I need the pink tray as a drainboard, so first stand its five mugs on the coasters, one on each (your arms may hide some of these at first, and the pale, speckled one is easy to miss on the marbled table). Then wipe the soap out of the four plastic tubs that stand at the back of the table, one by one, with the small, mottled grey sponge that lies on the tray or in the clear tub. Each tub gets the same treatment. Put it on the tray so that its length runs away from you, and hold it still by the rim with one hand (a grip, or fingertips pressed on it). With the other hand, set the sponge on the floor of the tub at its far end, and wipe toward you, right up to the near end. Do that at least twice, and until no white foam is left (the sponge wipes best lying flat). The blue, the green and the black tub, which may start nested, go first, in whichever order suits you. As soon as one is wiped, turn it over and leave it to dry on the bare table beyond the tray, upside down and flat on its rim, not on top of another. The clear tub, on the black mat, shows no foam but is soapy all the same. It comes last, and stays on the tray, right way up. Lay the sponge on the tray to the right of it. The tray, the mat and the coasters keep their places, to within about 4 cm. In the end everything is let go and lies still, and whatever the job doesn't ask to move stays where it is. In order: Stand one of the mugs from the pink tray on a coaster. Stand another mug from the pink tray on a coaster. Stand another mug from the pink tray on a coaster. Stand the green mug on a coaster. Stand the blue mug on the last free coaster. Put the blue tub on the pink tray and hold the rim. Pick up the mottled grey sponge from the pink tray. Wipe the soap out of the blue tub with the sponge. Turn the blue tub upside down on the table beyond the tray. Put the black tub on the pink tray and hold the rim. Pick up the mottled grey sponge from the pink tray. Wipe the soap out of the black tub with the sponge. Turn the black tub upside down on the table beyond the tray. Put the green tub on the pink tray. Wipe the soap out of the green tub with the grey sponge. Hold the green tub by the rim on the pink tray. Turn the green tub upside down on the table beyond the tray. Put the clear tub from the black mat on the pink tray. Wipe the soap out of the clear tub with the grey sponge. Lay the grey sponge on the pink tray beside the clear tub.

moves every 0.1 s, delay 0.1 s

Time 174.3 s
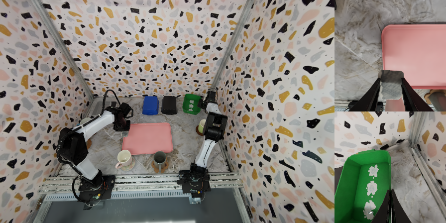C550 R585692435497571571594526478004 L435696365498599516600500509040

R500505499
R500505500
R500505500
R500505500
R500505500
R500505500
R500505499
R500505500
R500505500
R499504500
R499503500
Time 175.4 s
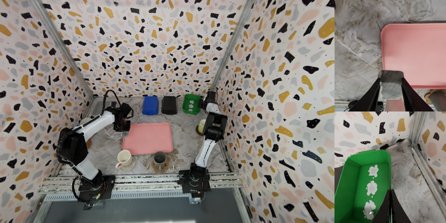C550 R585693435497571570594526478004 L435696365498599515600500509040

hold
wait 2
R492496492
R483493486500498500496
R466484472501496500496
R453465464504495499496
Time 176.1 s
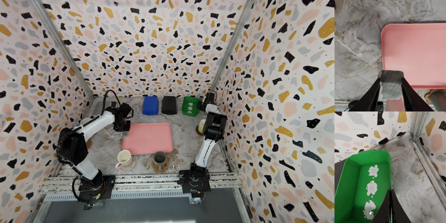C550 R582698431495575566594526478004 L435696365498599515600500509040

R447451459507495498496
R447449459508495498496
R449464456506496499496
R450480454503497500496
R450492452501498500496
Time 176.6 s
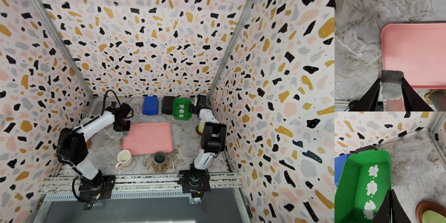C550 R559688414488572568596525490004 L435696365498599515600501509040

R450494453502498500496
R451494453503499500496
R452494454503499500496
R453495456504500501496
R454497457504500501496
